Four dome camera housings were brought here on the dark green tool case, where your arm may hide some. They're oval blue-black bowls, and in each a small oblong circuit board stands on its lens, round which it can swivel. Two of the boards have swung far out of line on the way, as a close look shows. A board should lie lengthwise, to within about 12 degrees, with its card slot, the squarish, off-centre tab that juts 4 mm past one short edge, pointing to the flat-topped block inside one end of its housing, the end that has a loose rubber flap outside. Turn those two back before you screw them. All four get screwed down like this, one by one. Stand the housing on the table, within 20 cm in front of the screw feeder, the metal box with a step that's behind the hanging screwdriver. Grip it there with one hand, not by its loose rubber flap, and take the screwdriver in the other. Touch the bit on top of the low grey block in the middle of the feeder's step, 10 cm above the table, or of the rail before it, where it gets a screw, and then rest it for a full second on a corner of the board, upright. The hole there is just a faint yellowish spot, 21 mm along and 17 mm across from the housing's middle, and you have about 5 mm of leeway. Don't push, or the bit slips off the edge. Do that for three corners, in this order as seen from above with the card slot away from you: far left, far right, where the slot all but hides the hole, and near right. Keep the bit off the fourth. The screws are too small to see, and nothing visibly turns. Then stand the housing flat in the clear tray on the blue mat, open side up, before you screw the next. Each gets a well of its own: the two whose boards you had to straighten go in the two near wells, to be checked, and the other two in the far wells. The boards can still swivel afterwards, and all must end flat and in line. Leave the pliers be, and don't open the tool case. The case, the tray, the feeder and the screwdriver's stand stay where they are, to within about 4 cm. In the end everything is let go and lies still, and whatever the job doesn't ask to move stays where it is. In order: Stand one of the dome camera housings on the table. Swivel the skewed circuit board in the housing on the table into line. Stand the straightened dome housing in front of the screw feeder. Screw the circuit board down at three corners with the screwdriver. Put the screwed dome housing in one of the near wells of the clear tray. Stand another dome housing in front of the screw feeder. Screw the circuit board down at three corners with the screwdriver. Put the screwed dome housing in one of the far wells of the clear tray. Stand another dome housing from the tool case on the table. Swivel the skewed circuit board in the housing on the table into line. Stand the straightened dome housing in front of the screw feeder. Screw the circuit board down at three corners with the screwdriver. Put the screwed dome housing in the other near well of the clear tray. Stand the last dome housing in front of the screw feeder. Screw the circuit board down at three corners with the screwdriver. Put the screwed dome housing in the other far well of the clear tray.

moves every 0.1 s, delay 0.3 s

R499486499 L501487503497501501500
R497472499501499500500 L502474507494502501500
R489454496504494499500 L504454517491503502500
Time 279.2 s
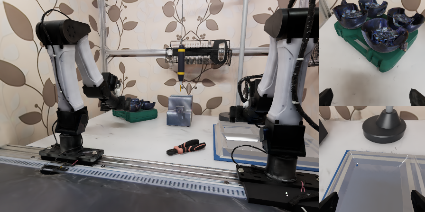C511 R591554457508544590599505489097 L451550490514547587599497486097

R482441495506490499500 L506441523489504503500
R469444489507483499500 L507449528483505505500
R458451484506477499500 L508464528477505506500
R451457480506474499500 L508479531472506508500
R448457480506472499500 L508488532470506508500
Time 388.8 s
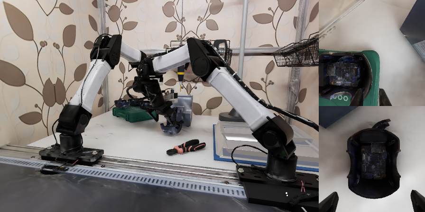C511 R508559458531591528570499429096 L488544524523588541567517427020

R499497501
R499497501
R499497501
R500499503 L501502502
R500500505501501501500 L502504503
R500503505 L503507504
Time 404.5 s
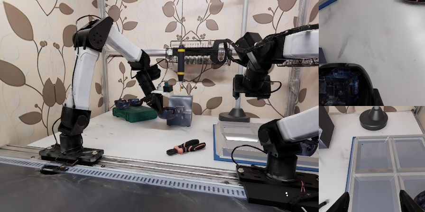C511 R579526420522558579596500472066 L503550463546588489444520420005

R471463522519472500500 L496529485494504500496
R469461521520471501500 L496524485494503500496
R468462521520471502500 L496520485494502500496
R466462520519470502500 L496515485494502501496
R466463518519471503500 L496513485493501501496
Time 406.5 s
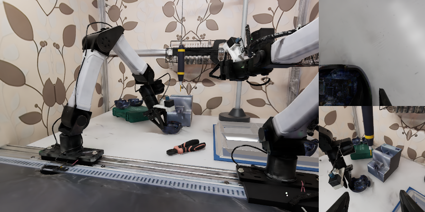C511 R556506439449520583586505551066 L506565456544587478432517428020

R498480499508498499500
R499481500508499499500
R499484500506499500500
R500489500504500500500
R500495500
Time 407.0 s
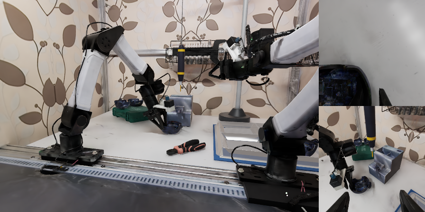C511 R555504439447517583584504554066 L506565456544587478432516428020

hold
R501502500
R501503500
R501503500
R500503500
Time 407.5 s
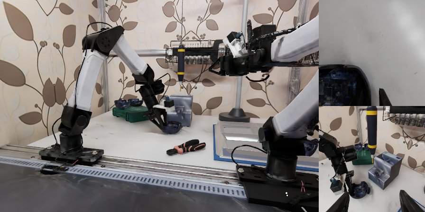C511 R555500439446513583584501554066 L505565456544587478432516428020

R500503500
R500503500
R500503500
R501503500
R501503500
R501503500
R500503500
R500503500
R500503500
R500503500
R500503500
R500503500
R500503500
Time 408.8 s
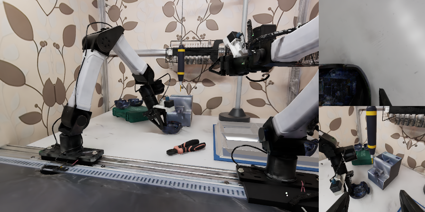C511 R555500439446513583584501554066 L505565456544587479432516428020

R500502500 L498493501
R500502500 L496486502
R500502500 L496474503
L498462504
L500458507503498498500
L500460506503496498500
L500473504501489499500
L500484504500482501500
L501490505500476501500
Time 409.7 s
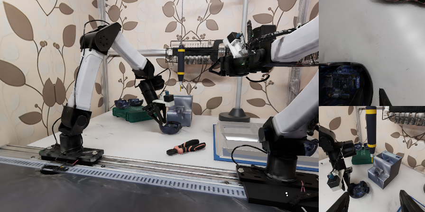C511 R555501439447514583584501554066 L504558456543588478432514428020

L501494505500472502500
L505493507500470501500
L508492509501470500500
L508491510502469499500
L508491511502469499500
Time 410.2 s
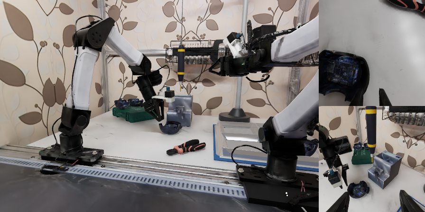C511 R555501439447514583584501554066 L502555455543589484450509414020

L508491511502468498500
L509491513502468498500
L508491512502468498540
L508490513502468497540
L508490512503468497540
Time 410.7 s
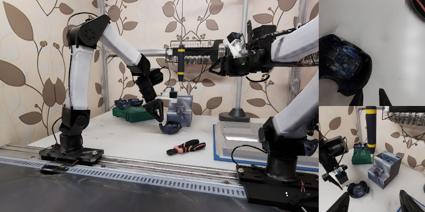C511 R555501439447514583584501554066 L502556454541591497483505402020

L507489512503468497538
L508489512503468496529
L507489513502468496510
L506489513502467496500
L506489512503467495500
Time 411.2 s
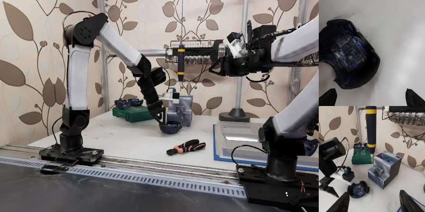C511 R555501439447514583584501554066 L503557454537593509518502402092

L507489512503468495500
L507489511503468495500
L507488512503471495500
L506488512504473495500
L506488512504481495500
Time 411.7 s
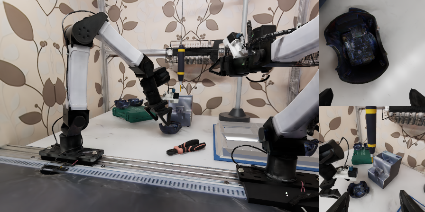C511 R555501439447514583584501554066 L503558454530594519552500414096

L507488512505488496500
L507489512505493496500
L508489511505496496500
L508489510505497496500
L508489510505498496500
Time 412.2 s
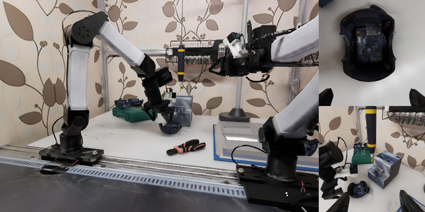C511 R555501439447514583584501554066 L503558455525594524571499429097

L508489509505499497500
L508489508504500497500
L507492506503500497500
L503496502
hold
